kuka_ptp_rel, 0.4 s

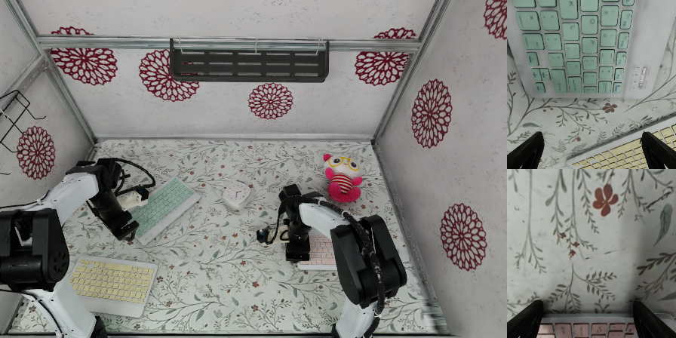R joints 19 103 61 -50 -2 -70, 286 -201 14, 1 2 -100, 100 -1 1, 82. L joints 3 106 77 -62 -2 44, 326 326 61, -3 2 -100, -66 -75 0, 93. Camera -112 -71 881, 63 -1 -77, 0 -100 1

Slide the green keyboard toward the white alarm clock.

R: PTP_REL {A1 0.92, A2 -0.52, A3 2.31, A4 -2.85, A5 -0.12, A6 1.05}
L: GRIP(92.9)
